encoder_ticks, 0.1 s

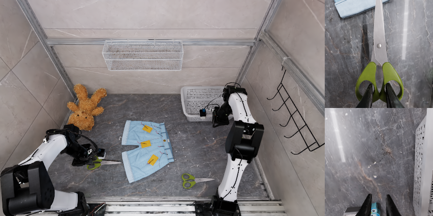R joints -10 120 110 -81 -11 -96, 399 -346 133, 1 20 -98, 100 -9 -1, 23. L joints 13 81 49 -63 17 103, 211 298 74, -2 -29 -96, -100 1 2, 19. Camera -120 -49 883, 65 -1 -76, -1 -100 1
1930,3415,3298,1124,1923,955,23,2191,2969,2609,1335,2242,3220,19

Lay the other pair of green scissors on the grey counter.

1930,3415,3298,1124,1923,955,22,2074,2951,2616,1362,2254,3076,0
